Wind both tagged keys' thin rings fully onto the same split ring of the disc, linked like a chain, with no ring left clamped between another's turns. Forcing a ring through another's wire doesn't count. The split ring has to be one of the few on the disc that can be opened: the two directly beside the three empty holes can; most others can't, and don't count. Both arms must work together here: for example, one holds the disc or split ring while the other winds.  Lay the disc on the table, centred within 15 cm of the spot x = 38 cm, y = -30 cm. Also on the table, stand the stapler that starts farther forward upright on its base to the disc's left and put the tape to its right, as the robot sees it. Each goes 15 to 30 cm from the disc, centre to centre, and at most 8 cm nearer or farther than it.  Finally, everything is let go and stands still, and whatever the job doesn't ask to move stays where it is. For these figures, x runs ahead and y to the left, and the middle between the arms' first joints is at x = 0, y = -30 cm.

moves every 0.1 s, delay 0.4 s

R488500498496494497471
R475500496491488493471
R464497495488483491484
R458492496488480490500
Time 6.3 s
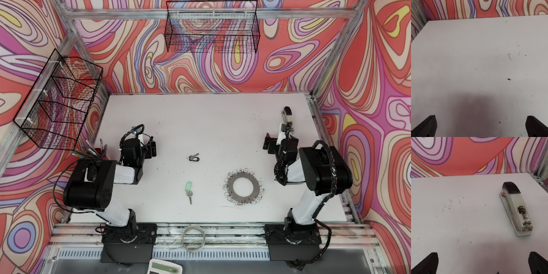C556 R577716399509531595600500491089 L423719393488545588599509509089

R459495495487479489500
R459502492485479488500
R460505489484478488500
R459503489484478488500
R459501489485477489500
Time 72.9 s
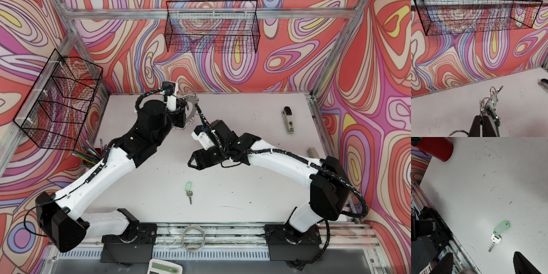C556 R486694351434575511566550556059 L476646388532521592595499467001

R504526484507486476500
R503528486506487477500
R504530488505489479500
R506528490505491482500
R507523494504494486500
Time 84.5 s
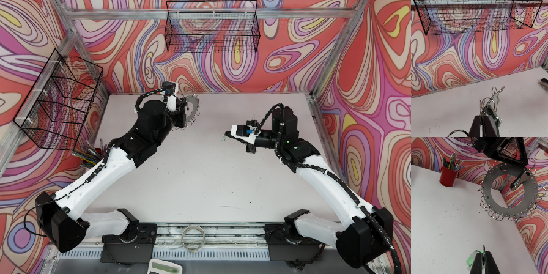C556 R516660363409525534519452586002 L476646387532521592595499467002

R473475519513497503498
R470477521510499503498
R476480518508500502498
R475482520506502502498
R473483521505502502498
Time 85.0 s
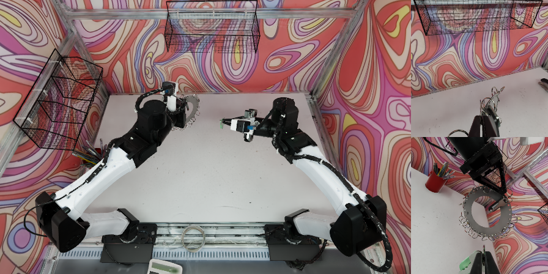C556 R511651369406514531514433573002 L476646387532521592595499467002

R476485518505502502498
R476487519503502502498
R478488519503503502498
R476485519503502502498
R483487515502502502498
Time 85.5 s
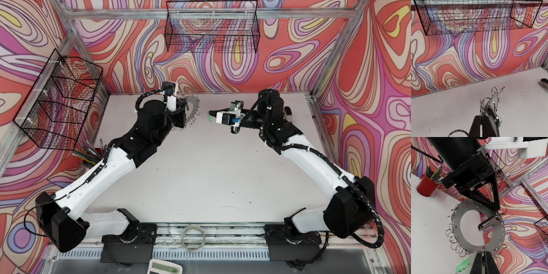C556 R500647375405512530513429570002 L476646387532521592595499467002

R487489513502502502498
R488489512501502502498
R487490512
R488492511
R490494510
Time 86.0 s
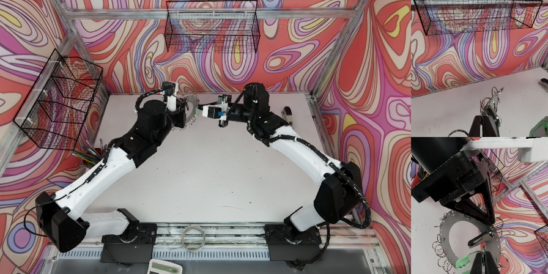C556 R492645380406512531513428568002 L476646387532521592595499467002

R490494509
R490494509
R490494509
R492495508
R495496506
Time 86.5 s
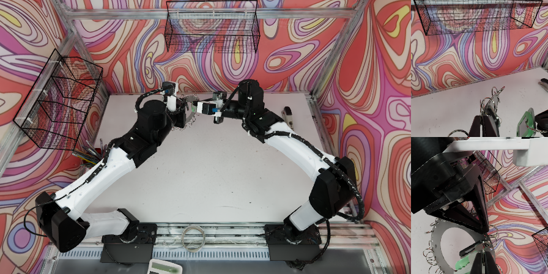C556 R488643382406512532514428568002 L476646387532521592595499467002

R497496505
R498496505
R498496505
R498496504
R498497503
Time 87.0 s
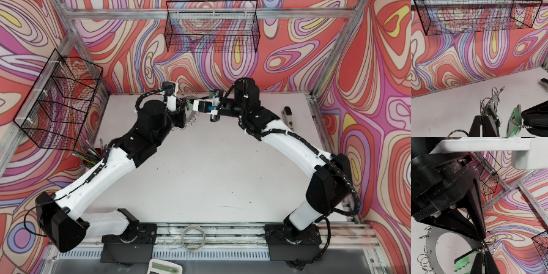C556 R485643384406511532514427567002 L476646387532521592595499467002

R499499502
hold
hold
hold
hold
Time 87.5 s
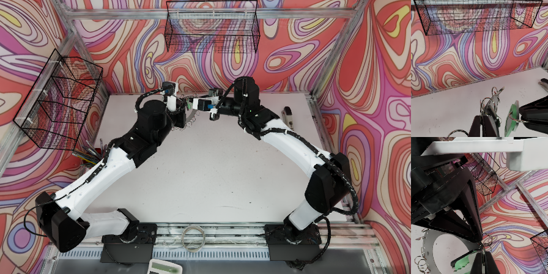C556 R485642385406511532515428568002 L476646387532521592595499467002

hold
R497500501
R494502502
R494502502
R493502502
R493499503
R495497502
R496497502
R496497502
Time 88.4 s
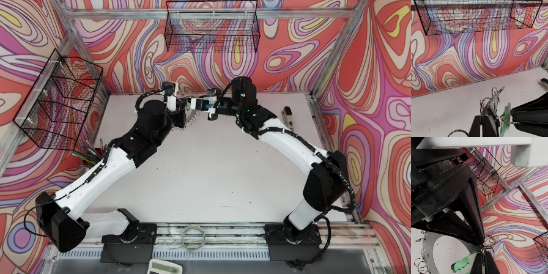C556 R483643385406512532514428568002 L476646387532521592595499467002

R496497502
R496496502
R498496501
R499496501
R499497500
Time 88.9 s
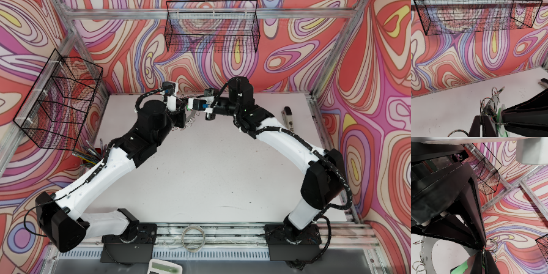C556 R481644386406512532514429569002 L476646387532521592595499467002

R499497500
R499497500
R499498500
hold
hold
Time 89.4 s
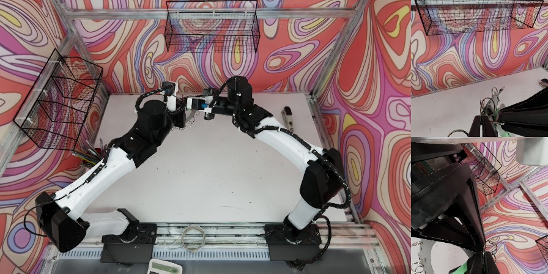C556 R481644386406512532514429568002 L476646388531521593595499468002

hold
hold
hold
R501502501
R501502501
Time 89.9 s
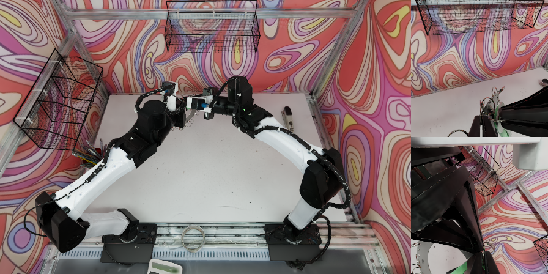C556 R480643386406510532515428567002 L476646388531521593595500468002

R501502501
R501502500
hold
R500502502
R498502503
R497502503
R497502503
R497501502
R497501501
R498501501
R498502500
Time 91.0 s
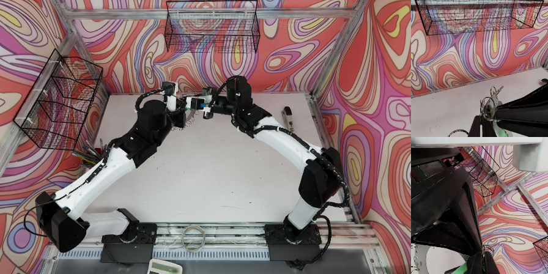C556 R480643387406510532515428567002 L476646388531521593595499468002

R498502500
R498502500
R498502500
R498502500
R499502500
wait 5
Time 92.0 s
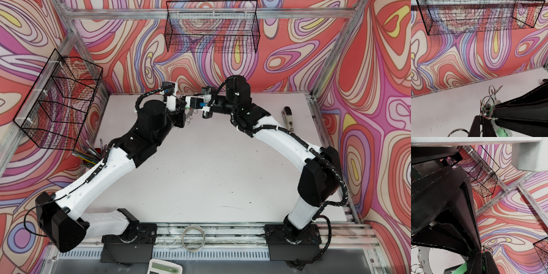C556 R479643387406510532515428567002 L476646388531521593595500468002

hold
R499501500
hold
R499500501498500500499
R499500502496500501499
R500499502495500502499
R500499503494500502499
R501499504493501502499 L502500499
R501498504493501502499 L502500499
R502498503495500502499 L503500499
R502498503497500502499 L503500499
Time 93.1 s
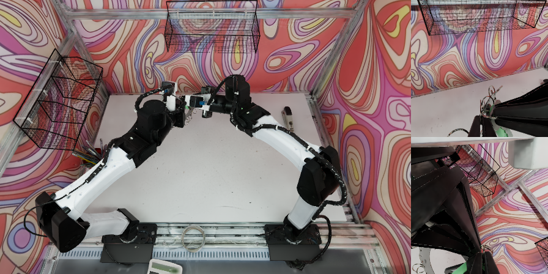C556 R479643388406511532516430570002 L475646388530521593595500469002

R502499503 L503500499
R502498503 L503500499
R502498503 L503500499
R502498503 L503500499
R502498502 L503500499
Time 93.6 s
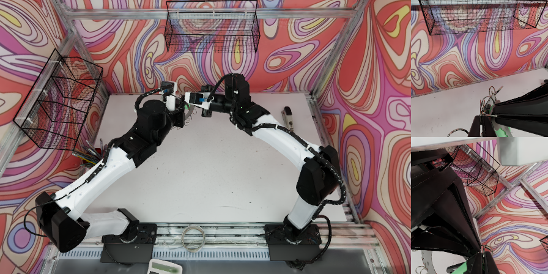C556 R479643388406511532517435574002 L475646388530521593595500469002

R501497501 L502500499
R501497501
R501497501
R501497501
R501497500
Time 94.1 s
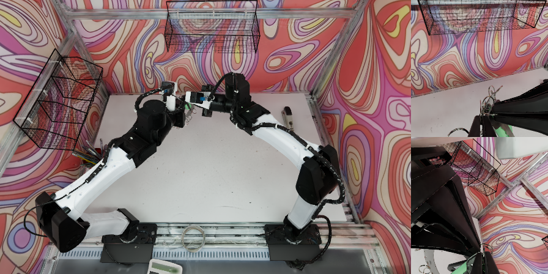C556 R479643389406512531517436575002 L475646388530521593595499469002

R500497501
R500497500
R500498500
R500498500
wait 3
R500497501495501502499
R500496502488501505499
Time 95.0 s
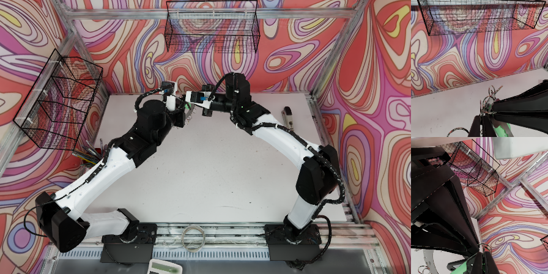C556 R479643389406511531517436575002 L475646388531521593595499469002

R500496502482502507499
R500496503479502508499
R500496503478502508499
R500497503477503509499
R500497504476503509499 L501502500
R500498503476503509499
R499499502476502509499 L500502501
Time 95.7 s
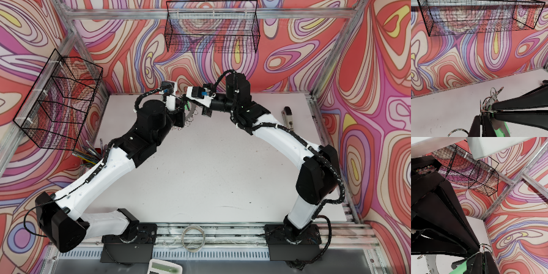C556 R479642389405510531522449583002 L475646388531520593595499469002

R499499502476502509499 L500503501
R499499502476501509499 L500503501
R498500502476501509499 L500502501
R498500501476501509499 L500502501
R498500501477501509499 L500502501
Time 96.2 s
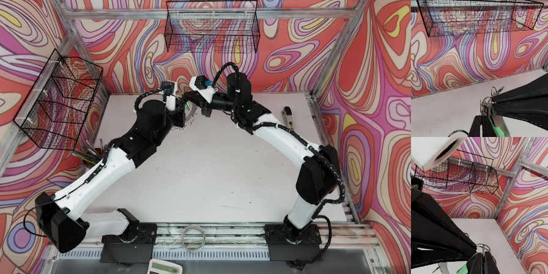C556 R480642390406509532529476593002 L476646388531520593595499468002

R498500501477501509499 L500503501
R498503501476501509499 L500502501
R498504501475501508499 L499502501
R498505501475501508499 L499502501
R498505502475500507499 L499502501
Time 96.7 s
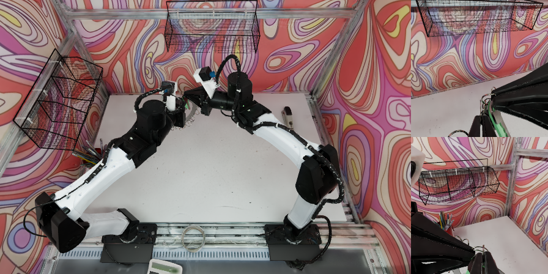C556 R480641390406508532533505594002 L476646388532520593595499468001

R498505502475499505499 L499502501
R498505502474497503499 L499502501
R498504502473496500499
R499503502472495499499
R500504501471495498499
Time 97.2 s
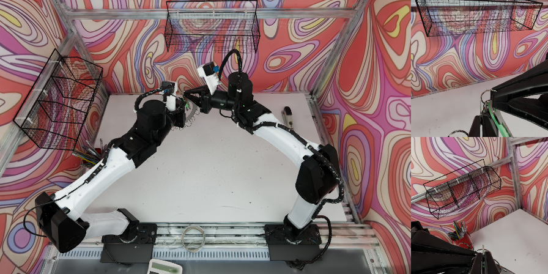C556 R480641390405507532532534588002 L476646387532521593595499468001

R500504501471494498499
R500503499472493498499
R500503499472492499499 L501501500505500498499
R501503499473492499499 L501501500511500497499
R500504499473491500499 L501502500516500495499
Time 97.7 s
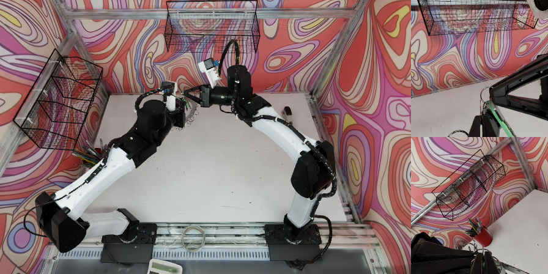C556 R480642392404514524527560575002 L475646388531521593595499469001

R500501497474491501499 L500498499519500495499
R500495497475490502499 L501492498522501494499
R501492497476490503499 L501488497523501494499
R501492497476490504499 L501488497524501495499
R501494497476490504499 L502490498523501495499
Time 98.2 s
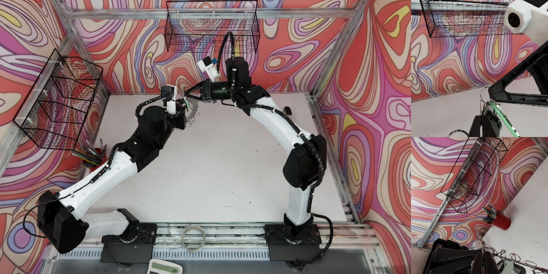C556 R480645393402520508521582553002 L475649389530512595595498470001

R502496499476490504499 L502492499523501495499
R501495500477489505499 L502490498524501494499
R500493498479489507499 L500489497524501494499
R499491497479488508499 L500487496525501494499
R499491496486491506499 L499487495519502496499
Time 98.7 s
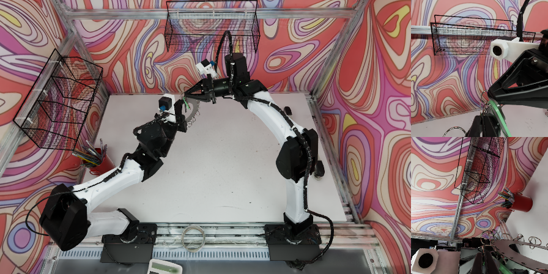C556 R480645393402515491512596526002 L476650389530486594595498469001

R499493497492494503499 L499489495512502498499
R498494497497498501499 L499491494507502500499
R498497498 L499494496504501500499
R498500500497501499499 L499498498
R498502500497501499499
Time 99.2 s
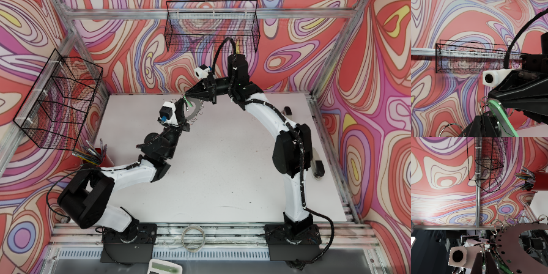C556 R481645393403503476502600502002 L476649390527462588595498470001

R498502500497501499499
R498503501
R498503501
R498503501
R498503501
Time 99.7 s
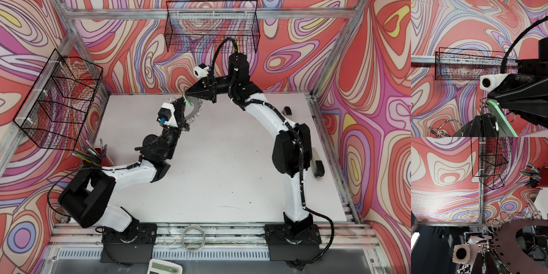C556 R481643392404501473501600502002 L476647389528458586595499468001

R498502501
R499502501
hold
hold
hold
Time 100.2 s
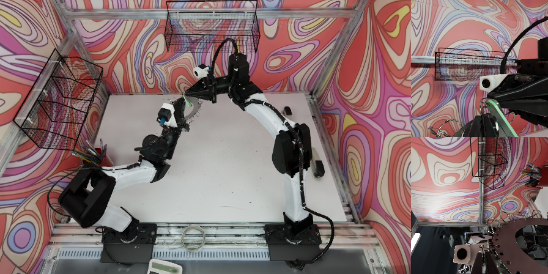C556 R481644392404501473501600501002 L476647389528458586595499468001

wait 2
L500499499500500500514
L500499500500500500508
L499499500500500500505
R503498497 L492499503499496498500
R503497496 L491500504499496498500
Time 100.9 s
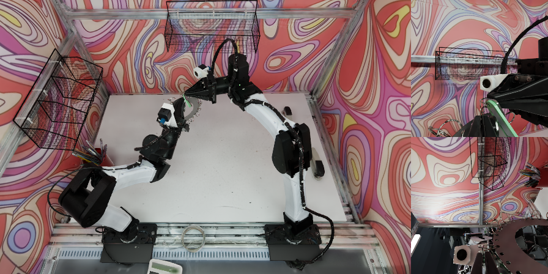C556 R481644393403501474501600500002 L476647389529458586595500468003

R503497496 L491500504499496498500
R503497496 L491500504499496498500
R503497497 L491501501499496498500
R503497497 L492502498499496498500
R503497498 L492504500491497501500
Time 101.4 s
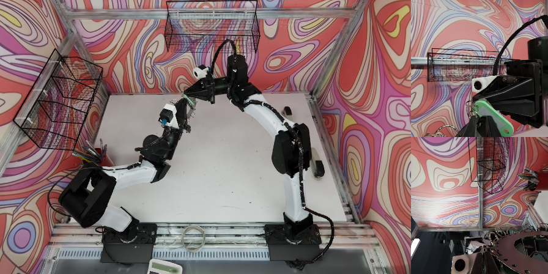C556 R479645394403502477502600499002 L479647388533458584593501464009

R502497499 L492505502484497504500
R502497500 L492503501478498506500
R501497501 L495504503474498507500
R501497502 L498508505471498508500
R501497502 L500514506468498510500
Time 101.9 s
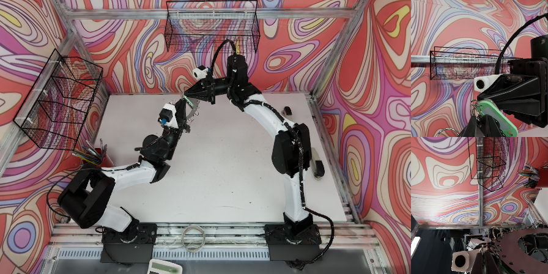C556 R480645393403502475502600499002 L477648388532461586594501466009

R501497501 L500520505467498511500
L498521503467498511500
L496520500467497511500
L495517498468497511500
L495517498468497511500
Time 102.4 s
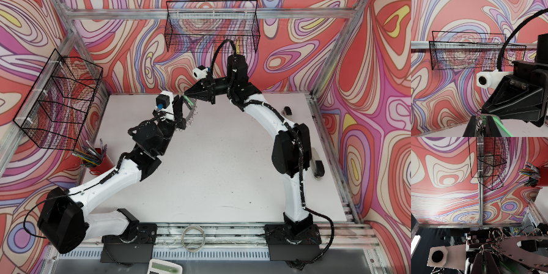C556 R480644392403502474502600499002 L476642388534485593594499466009

L496521499467497512500
L495525499466498512500
L495524497467498512500
L493521495467498512500
L491519494468498511500
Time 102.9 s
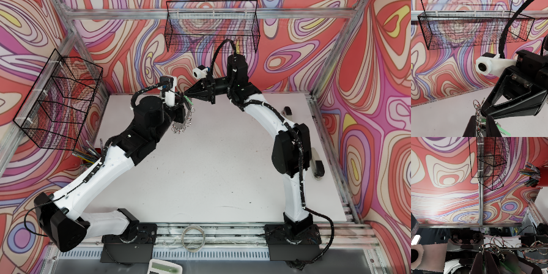C556 R480644392403502474502600499002 L477639388533519592594498466009

L490518494468498511500
L489519492468498512500
L489521490475498510500
L488523488482497508500
L487522487487497506500
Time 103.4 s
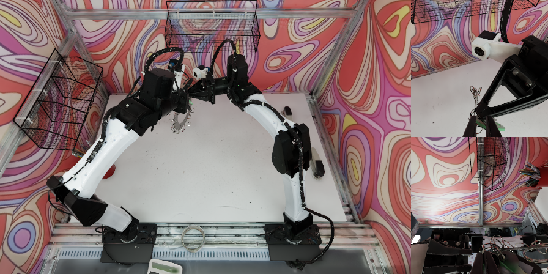C556 R480644392403502474502600499002 L479639390530551580594498466009

L489513493492497503500
L492507497495497502500
L493506500497497502500
L495504501498497501500
L497502502
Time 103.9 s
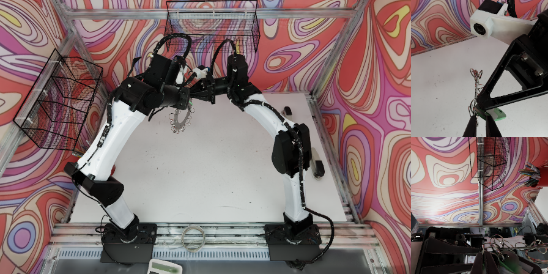C556 R480644392403502474502600499002 L478643388526570567594499465009

L498501502
L499500502
hold
hold
hold
